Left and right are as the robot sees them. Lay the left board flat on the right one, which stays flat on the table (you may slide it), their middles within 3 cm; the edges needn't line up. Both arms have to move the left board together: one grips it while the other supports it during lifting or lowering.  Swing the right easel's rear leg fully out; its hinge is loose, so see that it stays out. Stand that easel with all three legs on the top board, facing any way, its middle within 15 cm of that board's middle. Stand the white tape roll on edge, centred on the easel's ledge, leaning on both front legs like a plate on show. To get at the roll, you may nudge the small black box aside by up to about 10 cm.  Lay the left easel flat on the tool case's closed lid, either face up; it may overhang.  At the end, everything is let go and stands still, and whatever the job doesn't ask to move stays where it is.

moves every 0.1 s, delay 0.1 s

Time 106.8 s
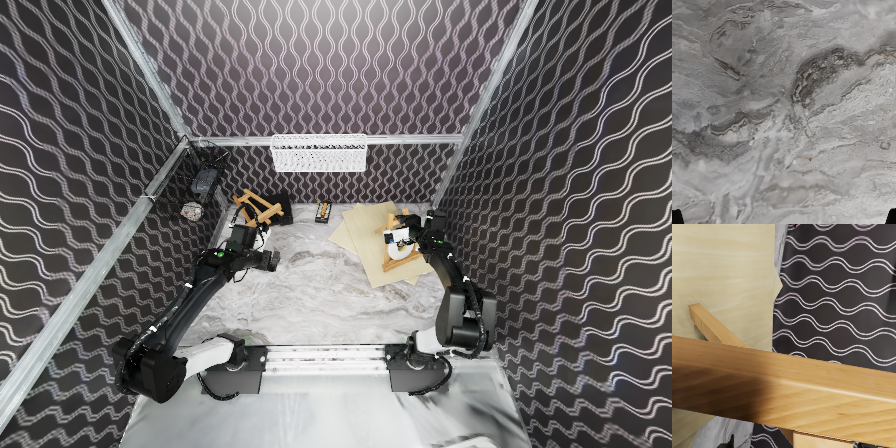C551 R560675395465545582483411542054 L435678359515583554596500474094

R500494501
R500494501
R503491493
R506489486
R509485478
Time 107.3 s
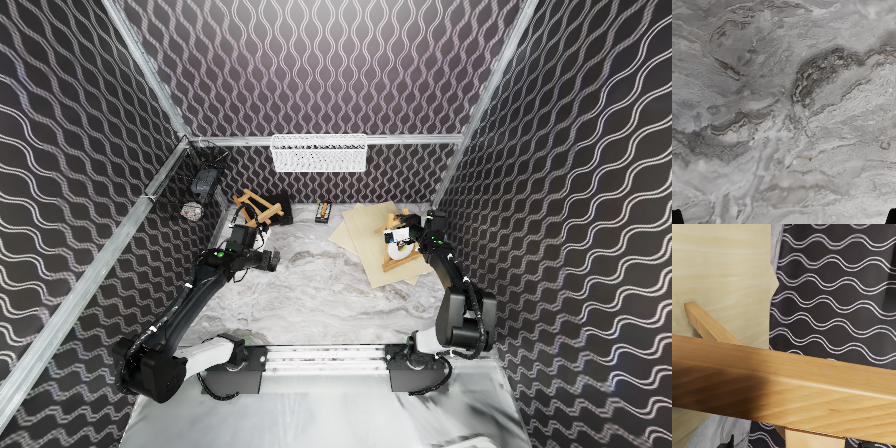C551 R561673394466543583483410540054 L435678359515583554596500474094

R511485473
R509488470495502503500
R507492469491504505500
R505494469488509509500
R507494470485514512500
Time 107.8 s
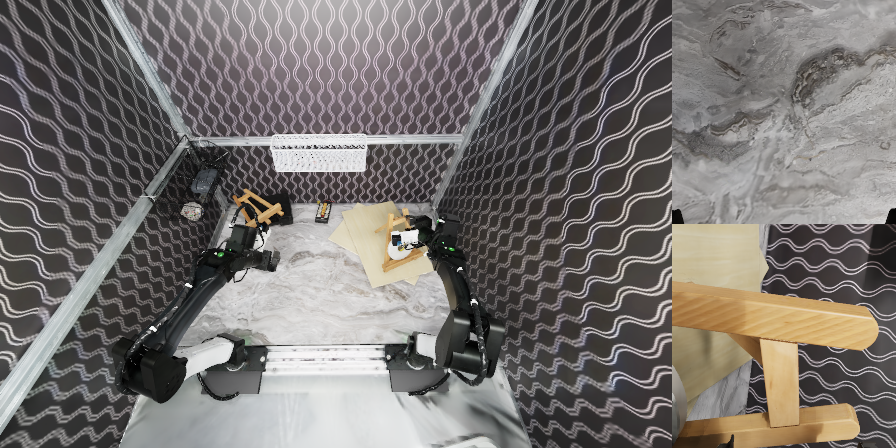C551 R566665385470543585488410541054 L435678359515583554596500474094

R510492472484518514500
R513490473484520515500
R513489474484520514500
R513490474484520514500
R510494480487515510500
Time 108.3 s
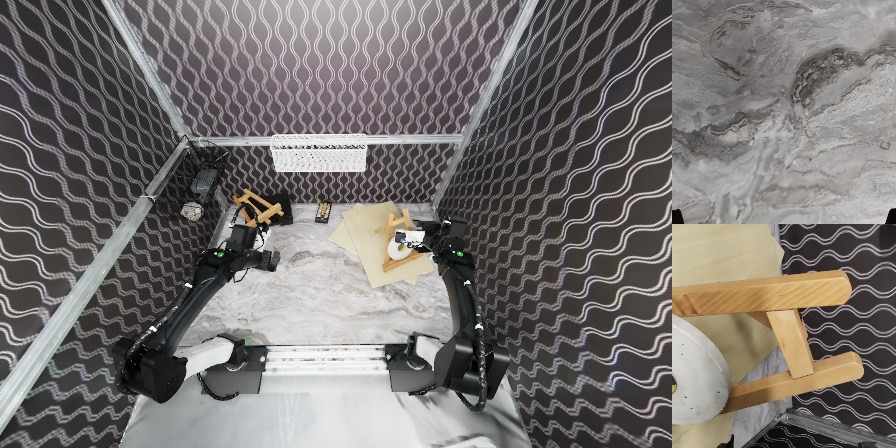C551 R569660376481552583512417554054 L435678359515583554596500474094

R507499485490510507500
R504502490493506504500
R503502494495503503500
R502498496498502501500
R502496497
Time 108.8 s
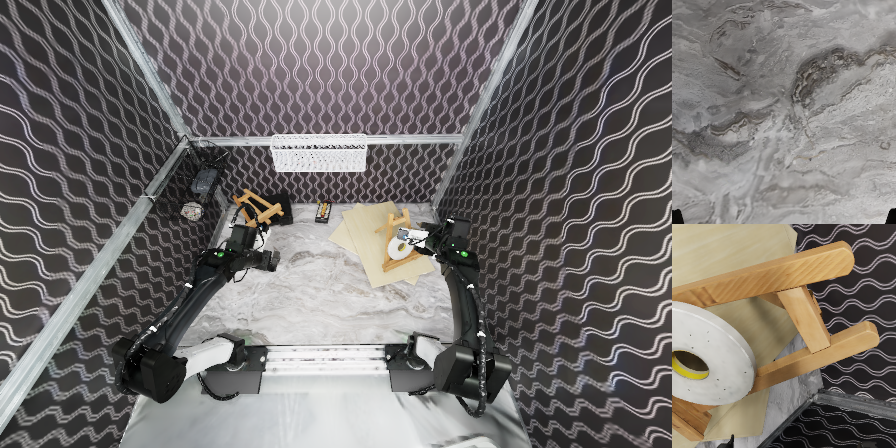C551 R570661373484557581522422559054 L435678359515583554596500474094

R501495498
R501495498
R501495499
R501498499
hold
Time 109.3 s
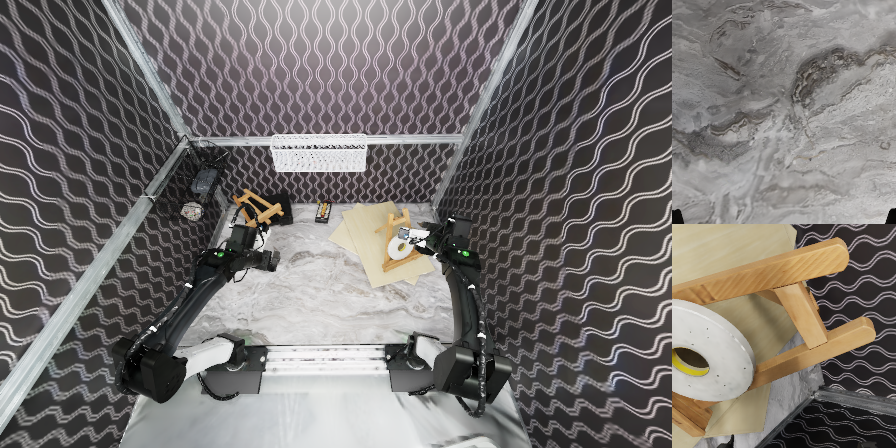C551 R571660372485557581522423559054 L435678359515583554596500474094

hold
hold
hold
hold
hold
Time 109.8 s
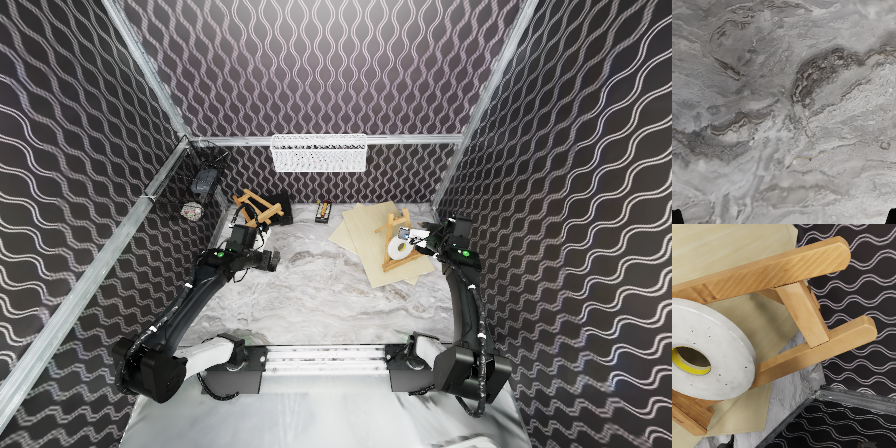C551 R571660372485558580522423559054 L435678359515583554596500474094

hold
hold
hold
hold
hold
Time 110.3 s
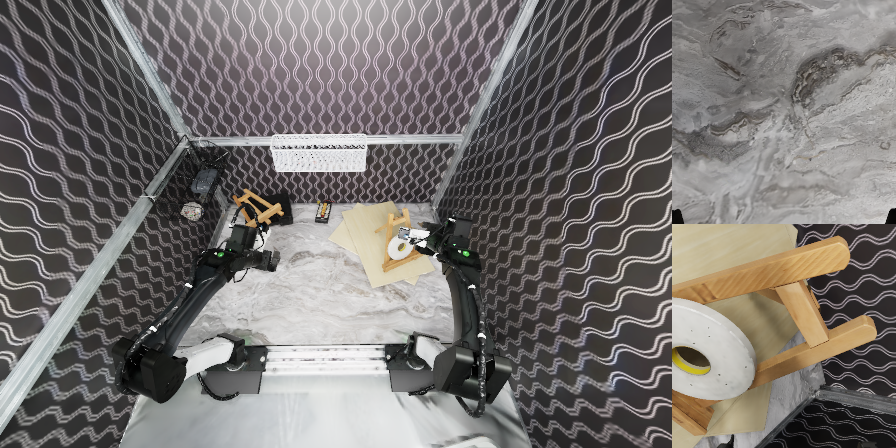C551 R571660372485558580522423559054 L435678359515583554596500474094

hold
hold
hold
hold
hold
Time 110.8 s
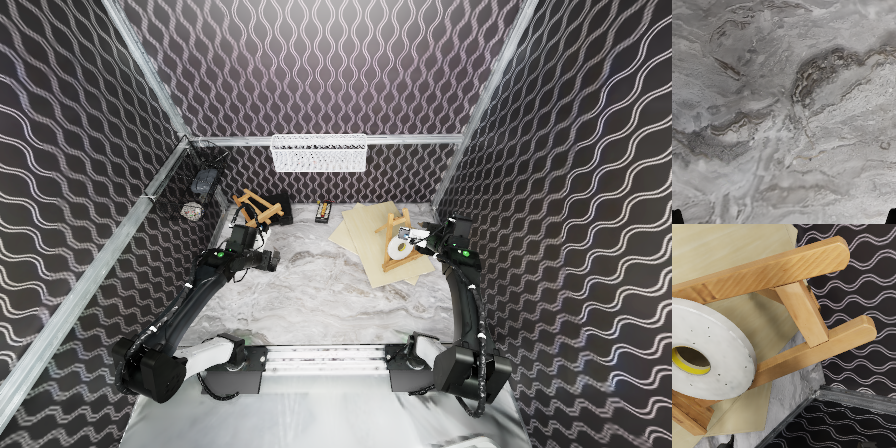C551 R571660372485558580522423559054 L435678359515583554596500474094

done
